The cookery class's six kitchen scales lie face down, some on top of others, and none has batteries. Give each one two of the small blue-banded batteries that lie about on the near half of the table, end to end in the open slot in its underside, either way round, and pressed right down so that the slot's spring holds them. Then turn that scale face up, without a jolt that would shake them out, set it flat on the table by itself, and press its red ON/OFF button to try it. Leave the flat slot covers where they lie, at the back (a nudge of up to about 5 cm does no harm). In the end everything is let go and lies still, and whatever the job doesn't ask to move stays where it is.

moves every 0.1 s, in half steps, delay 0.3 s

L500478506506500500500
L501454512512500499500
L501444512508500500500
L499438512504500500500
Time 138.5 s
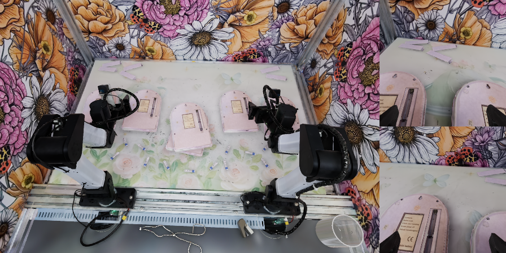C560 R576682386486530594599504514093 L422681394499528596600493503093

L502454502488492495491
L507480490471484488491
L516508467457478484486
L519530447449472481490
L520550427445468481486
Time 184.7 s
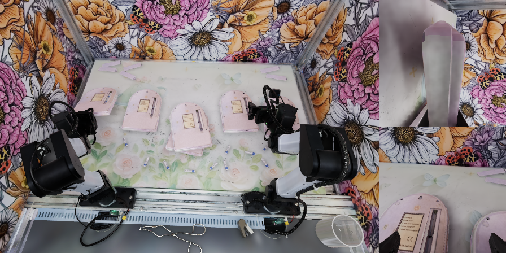C560 R576682386486530594599504514093 L398684378498539592498408539020

L487424521522508503490
L476470529530514502490
L464496542536518502490
L472484538539516508490
L482462533537514512490
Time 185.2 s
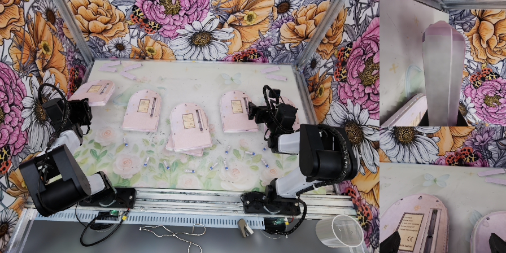C560 R576682386486530594599504514093 L397673381500541591497409541020

L490434535539514518490
L490434531534520542490
L491440525530524566490
L491436519530534604490
L493434518530544633490
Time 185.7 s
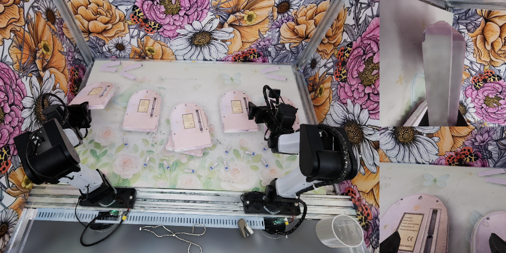C560 R576682386486530594599504514093 L393683384505537593495407537020

L493438516529550655490
L495442516527554667490
L493442516528554675490
L493442516528556679490
L491444515528554681490
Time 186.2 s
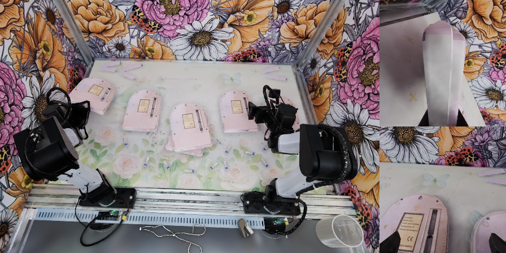C560 R576682386486530594599504514093 L392682385505535594553420527020

L491448515526554681490
L489450513526552683490
L489452513526552681490
L489452513526550677490
L489452513526550673490
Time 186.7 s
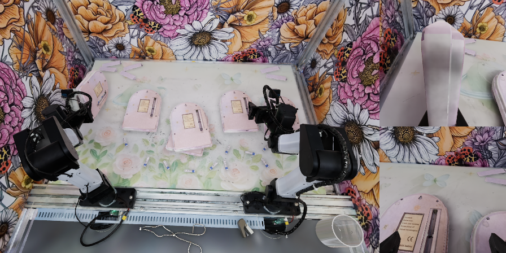C560 R576682386486530594599504514093 L393680386506533594600499494020

L489450513525546661490
L491450513524542647490
L491450515523536625490
L491450513522530607490
L491466513520520575490
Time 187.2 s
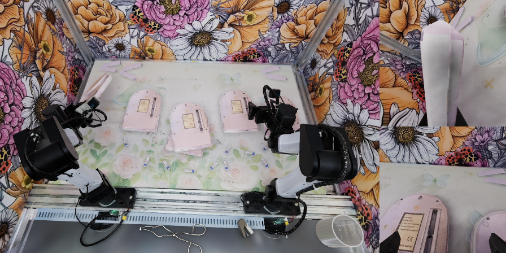C560 R576682386486530594599504514093 L393680386505533594546583468020

L491480515521514549490
L491494513520508531490
L493502510517506521490
L493482510519504517490
L491472515523504517490
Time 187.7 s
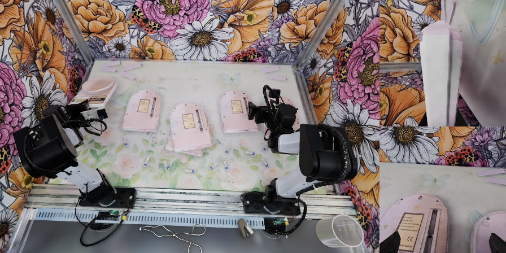C560 R576682386486530594599504514093 L393682386505533594508594467020

L489466515525504517490
L491474515523502515490
L493472510519502513490
L493470510519502511490
L493474510517502511490
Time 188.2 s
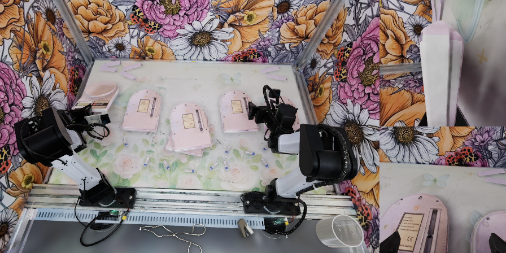C560 R576682386486530594599504514093 L393689386505533594504594467020

L493478510517502509490
L494482508515504509490
L494484506514502507490
L496482506512502507490
L496480504510502505490
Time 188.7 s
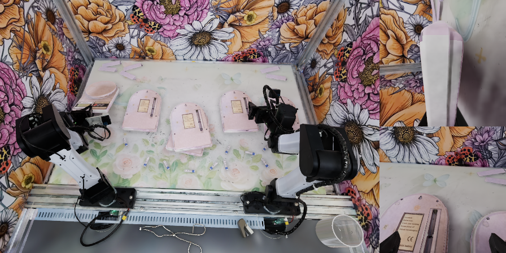C560 R576682386486530594599504514093 L393691387505531595502595469020

L496478504510502505490
L496478504510502505490
L496478504510502505490
L496478504510502505490
L496478504508502506490
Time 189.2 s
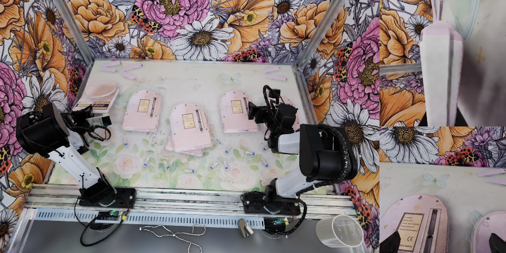C560 R576682386486530594599504514093 L393691387504529596501596471020

L496478506508502504490
L498480506508504504490
L500482506506504504490
L502486504504504502490
L500490504
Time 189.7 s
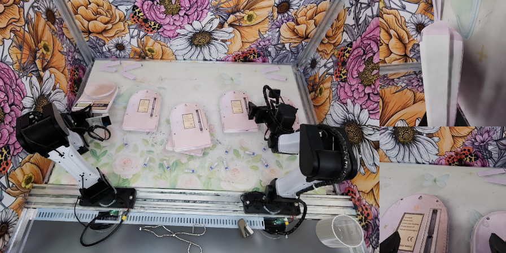C560 R576682386486530594599504514093 L392691387504528596501596472020

L500492504
L498492504
L496492504
L498494502
hold
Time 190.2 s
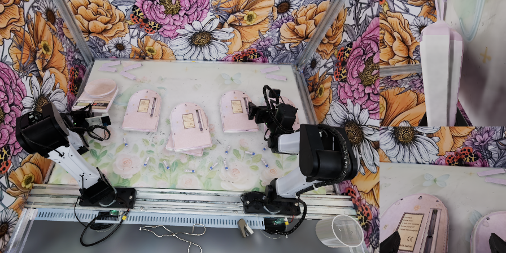C560 R576682386486530594599504514093 L393690387505526596500596474020

hold
L500506498
L500506498
L500504498
L498508500502498502490
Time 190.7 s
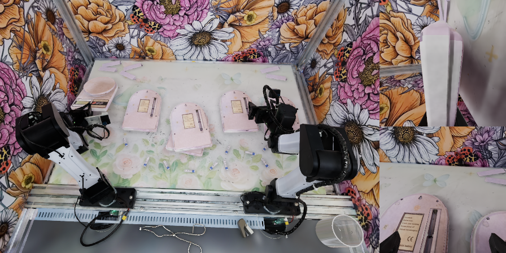C560 R576682386486530594599504514093 L393688388505525597499597475020

L498512502504498504490
L498520502
L500528500
L500528498
L500524498500498500490
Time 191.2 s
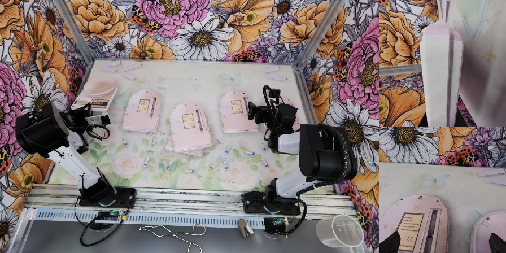C560 R576682386486530594599504514093 L392689388505525597499597475020

L502520498
L502520496
L502520496
L504522496498500498490
L504522498494500496490
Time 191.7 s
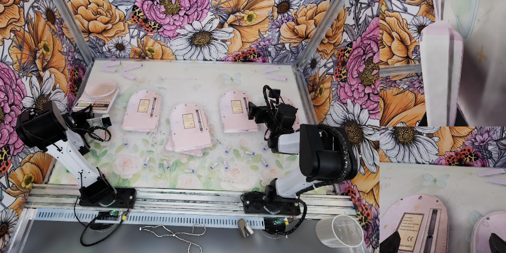C560 R576682386486530594599504514093 L392693388505525597499597475020

L504526498492498496490
L504528502488498497514
L506532504484498495507
L504534506480498495517
L506542504476498493508
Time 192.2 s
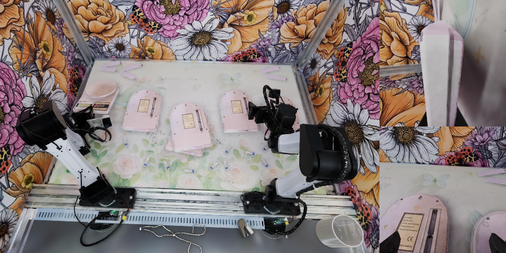C560 R576682386486530594599504513093 L392693388505525597498597475020

L508546504474496493522
L508548504472496494517
L508546502476496495524
L506540504478496495516
L504540500480494495508
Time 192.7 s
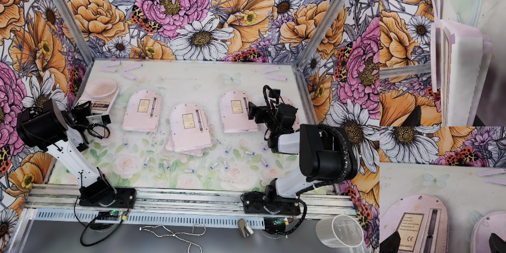C560 R576682386486530594599504513093 L391692391506527596497596473049

L506540496482496495515
L506538492484496495514
L505538490484496495516
L505538490484496495509
L505538490484496495505
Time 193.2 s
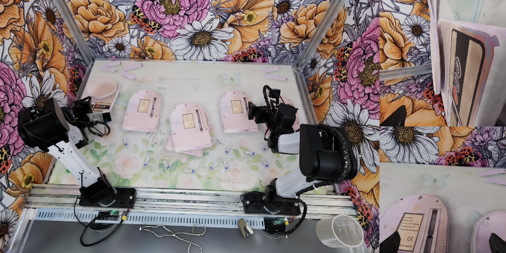C560 R576682386486530594599504513093 L391693394505531595496595469080

L505534490488496495500
L503526490490496497500
L504520492494498496500
L504518492494498496500
L504514494
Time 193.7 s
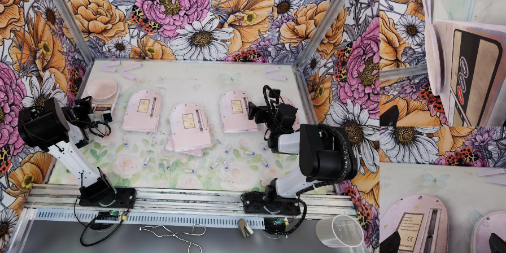C560 R576682386486530594599504513093 L392695393504534594497594466092

L504512496
L504508498
L504506498
L502504498
hold
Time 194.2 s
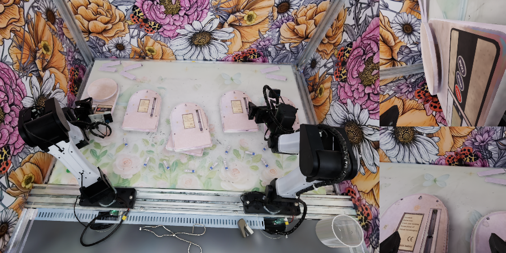C560 R576682386486530594599504513093 L392697393503537593498593463092

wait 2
L500500496
L499500490502500500500
L499504480
L500506472
L502508466496502498500
L500512462492502496500
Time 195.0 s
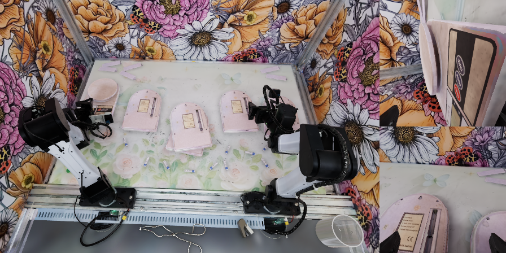C560 R576682386486530594599504513093 L392697392504537593498593463092

L504522456484502493500
L509532449477502489500
L506512460474502495500
L502490470474502501500
L501490478474492493490
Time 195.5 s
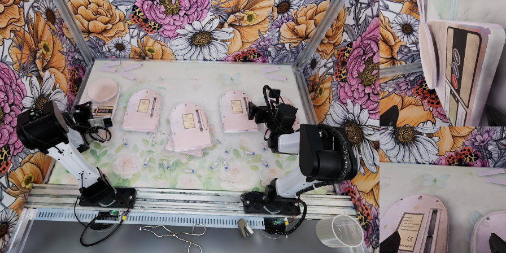C560 R576682386486530594599504513093 L392697387504537593499593463092

L495494488473478483490
L495504490470468474485
L497504490470462468490
L494490494474458467484
L492484496474454467489
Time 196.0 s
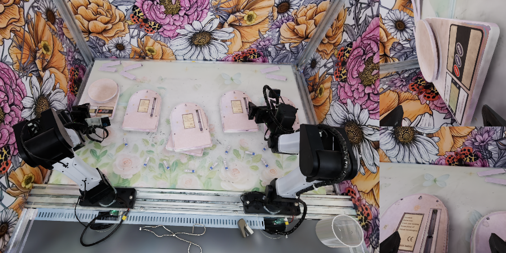C560 R576682386486530594599504513093 L392694384501547588504588453080

L492482500474454465484
L494484500474452465489
L496488500474452465484
L498490500474452465490
L498490502474452467484
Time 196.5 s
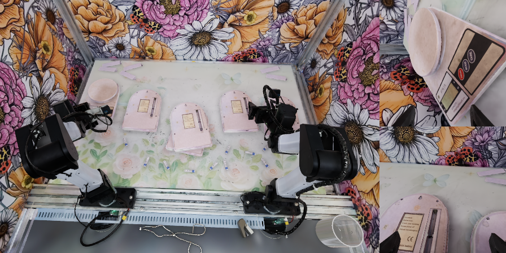C560 R576682386486530594599504513093 L393691385492559580531578446055

L500490504474452467489
L502498504474452467484
L502508502472452466490
L504516500470452466484
L504514502470452466489
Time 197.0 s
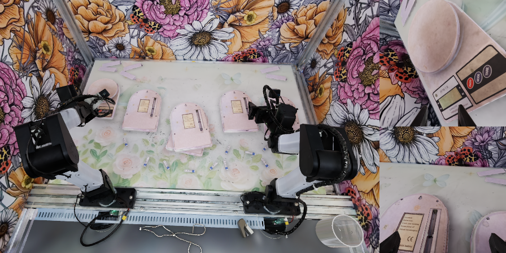C560 R576682386486530594599504513093 L393687390486570570558563449029

L506516502472452468489
L506518500472454468494
L506524494472454468493
L503526490472454468500
L503526484474458471500
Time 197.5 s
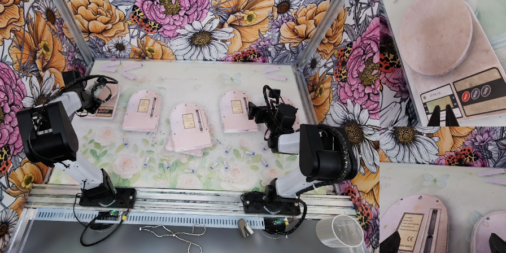C560 R576682386486530594599504513093 L395689395485582555581542460004

L503524482476462473500
L503520480479468477500
L503516484479466475500
L501516484478464473500
L503512486476460469500
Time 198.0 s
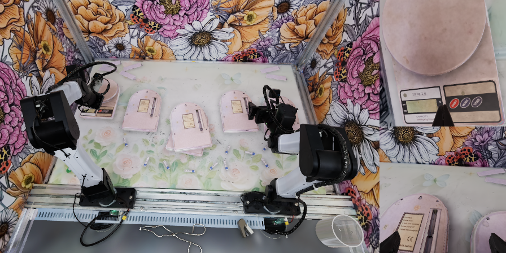C560 R576682386486530594599504513093 L395694396489591541595521478000

L507510484476460467500
L505506482481470475500
L503502478485480483500
L505500478489490491500
L501498482492496492500
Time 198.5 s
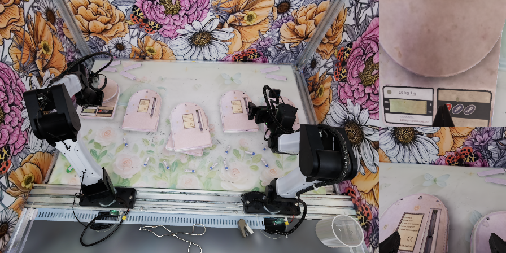C560 R576682386486530594599504513093 L395697396495595530600506497000

L499496488494498494500
L499496488494498496500
L498498492
L500500494
L500500496
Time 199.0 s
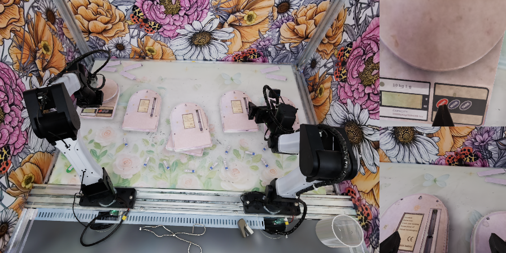C560 R576682386486530594599504513093 L396697394499597526600501503000

hold
hold
hold
hold
L498510500
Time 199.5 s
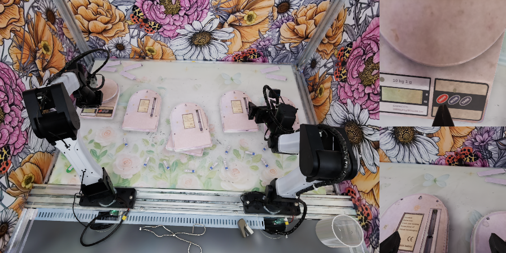C560 R576682386486530594599504513093 L396697393499597524600500504000

L498520500
L498528500
L500532500
L502528498
L502524498
L500524498
L502524496
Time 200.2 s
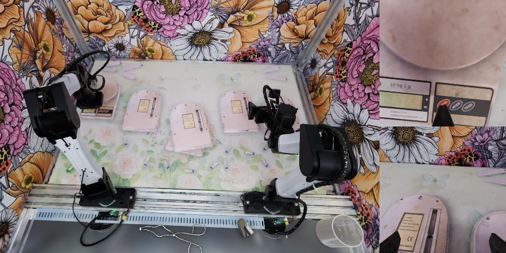C560 R576682386486530594599504513093 L395700394499597524600500504000

L502522496
L502522492
L503522490498502500500
L503520490
L504514492
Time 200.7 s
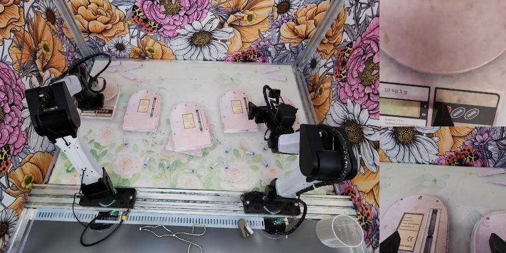C560 R576682386486530594599504513093 L395702394499597524600500504000

L504514492
L504514492
L504514492
L504514492
L502512492
L504512492
L502488496
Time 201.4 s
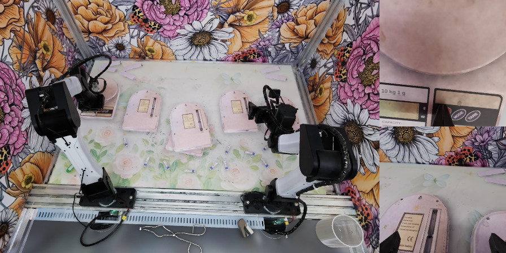C560 R576682386486530594599504513093 L395703394499597524600500504000

L502464498500502500500
L502442498
L502420502
L506414496502494500514
L513416485500486500508
L532428462498482500509
L549438443494480500500
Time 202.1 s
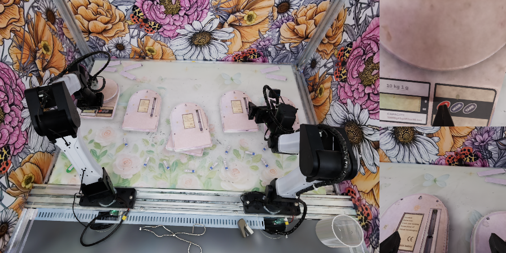C560 R576682386486530594599504513093 L395699394500597522600499504001

L553450439494480500500
L556464429494480500507
L554476425494480502507
L556482421492480502500
L539480444496484504500
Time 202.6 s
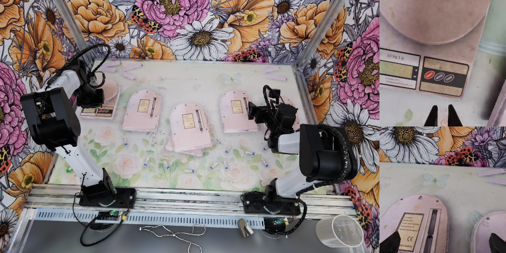C560 R576682386486530594599504513093 L403689386500598521599497515015

L537484446496482504506
L541490440496480504506
L550494427496480504500
L539490444498484504500
L535494446498482506506
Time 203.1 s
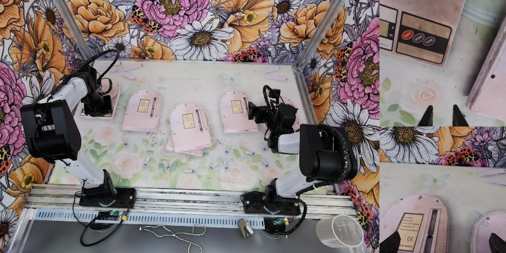C560 R576682386486530594599504513093 L412689375500599516597496523022

L537502444498480506506
L544510431496480506500
L533502448498484504500
L520510463500482504500
L512518471500482504500
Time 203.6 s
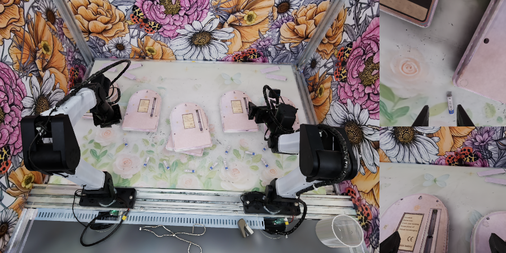C560 R576682386486530594599504513093 L423691363499599512595497530029

L512526469498484506500
L513518479502486506500
L509512487504488506500
L504504494506490506500
L498504500506494506500
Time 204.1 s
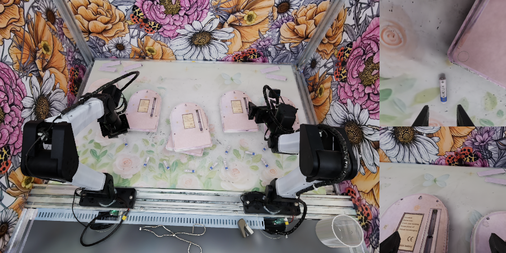C560 R576682386486530594599504513093 L429697354499600506592499538029

L496504502506496506500
L494508502506498506500
L494510500504498506500
L494512500504500506500
L494510500502500506500
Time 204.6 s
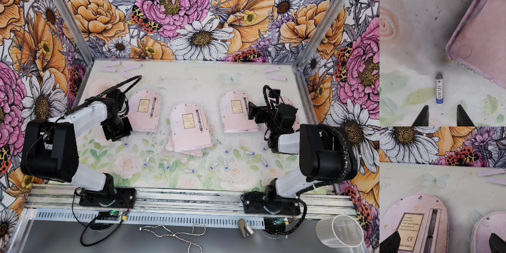C560 R576682386486530594599504513093 L430700354499600507591498542029

L494508498502500506500
L494502498502500506500
L494500498502500506500
L494498498500500506500
L494498498500500506500
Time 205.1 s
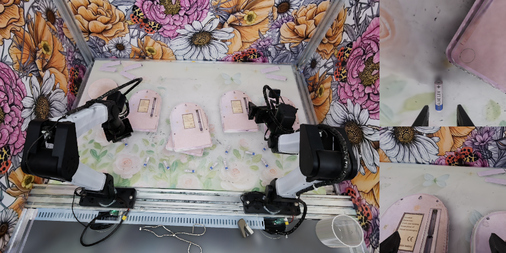C560 R576682386486530594599504513093 L430702354499600508591497542029

L494498496500500506500
L496498496
L498498496
L498498498
hold
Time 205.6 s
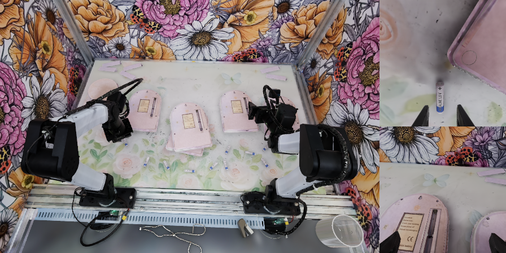C560 R576682386486530594599504513093 L430702354497600509591499542029

hold
hold
hold
hold
hold
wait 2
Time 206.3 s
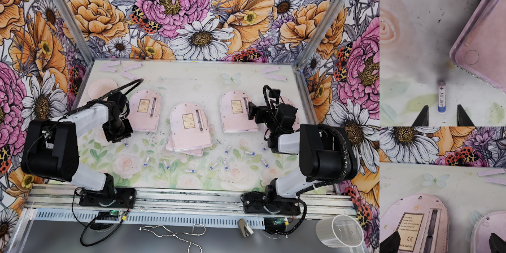C560 R576682386486530594599504513093 L430702354496600509591500542029

hold
L500516502
L500532502500502500500
L500538504
L502540508
L503532514
L503526516
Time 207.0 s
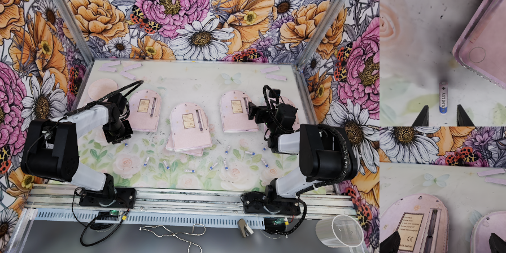C560 R576682386486530594599504513093 L429704352496600508591500542029

L503518510
L500516504500502500500
L500512502
L502510504
L502510504
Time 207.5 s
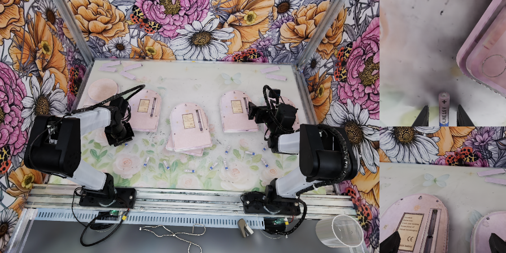C560 R576682386486530594599504513093 L429708353496600508591500542029

L502510504
L500510504
L500510504
L502508502500502500470
L500508502498502500470
L500506500498502500489
L500504498498502500492
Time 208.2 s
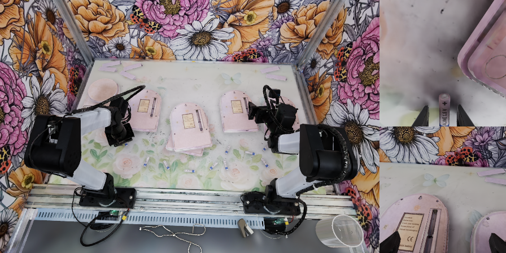C560 R576682386486530594599504513093 L429709353496600508591500542020

L500484502500502500492
L500464506500502500491
L500444506
L501424510
L500420508510510499491
L500426502514518501492
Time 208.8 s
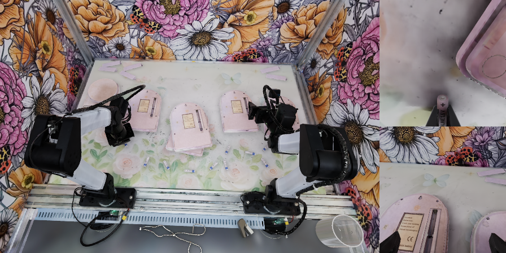C560 R576682386486530594599504513093 L429708353496600507591501542009

L508414508516524503491
L515396523518528505492
L535386558520530505492
L547388580520530505491
L551420581516526505492
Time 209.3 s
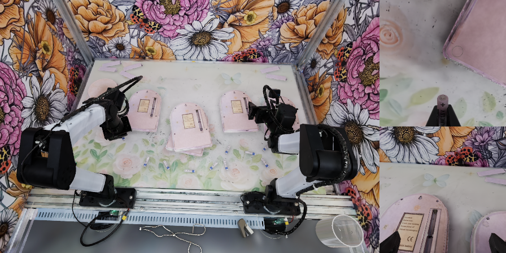C560 R576682386486530594599504513093 L430695355497599515594498535009

L546452574512522505492
L542472568510520505491
L531476552510514503491
L533478560514514503491
L540482572516514503491
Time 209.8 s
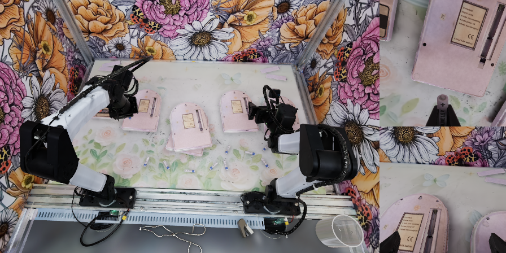C560 R576682386486530594599504513093 L440679370499596527598496517009

L549486587520518503491
L540486576518514501491
L538492574520514499491
L542498578522516499491
L551506587524518499491
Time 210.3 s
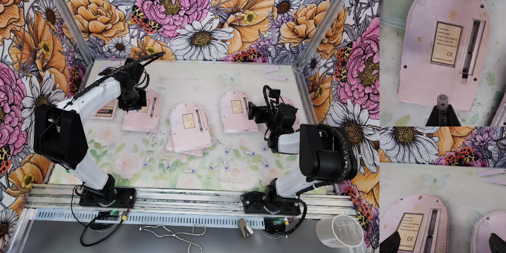C560 R576682386486530594599504513093 L448680380499596529600499508009

L544500574522514499491
L534506562522514499491
L527508553524514499491
L525516547522514499491
L520524537518514499491
